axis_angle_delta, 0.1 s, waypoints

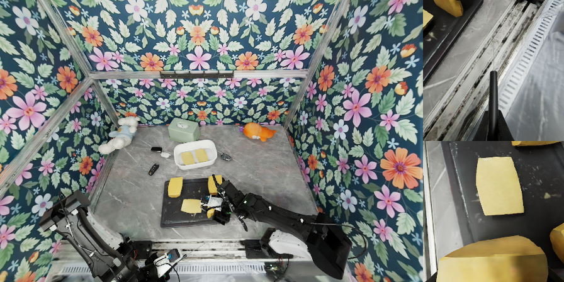R 145 -68 69, 12 58 -81, 98 -22 -1, 77. L -58 86 91, 32 -57 -76, -86 -50 1, 9. Camera -112 -63 889, 63 0 -78, -1 -100 -1

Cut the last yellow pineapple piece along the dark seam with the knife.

right position: 0.0 0.0 4.0; rotation: 0.97 -0.17 0.19 1.2; gripper: 9.3
left position: 0.1 0.0 0.0; rotation: -0.43 -0.39 0.81 0.5; gripper: 0.1
